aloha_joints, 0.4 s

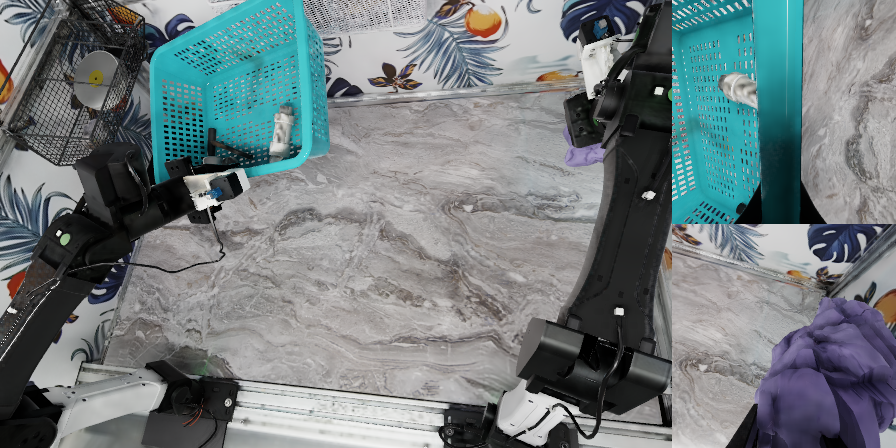R joints -16 103 119 -67 -8 -28, 440 -412 303, 63 -4 -78, 18 -97 19, 35. L joints -24 72 78 -37 8 63, 343 128 328, 72 -47 -51, -65 -21 -73, 11. Camera 12 -210 843, 41 26 -88, 11 -97 -24
[-0.426, 1.260, 1.362, -0.641, 0.137, 1.096, 0.12, -0.287, 1.800, 2.070, -1.165, -0.144, -0.494, 0.38]

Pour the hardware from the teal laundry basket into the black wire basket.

[-0.083, 1.357, 1.591, -0.496, 0.520, 1.141, 0.00, -0.287, 1.800, 2.070, -1.165, -0.144, -0.494, 0.33]
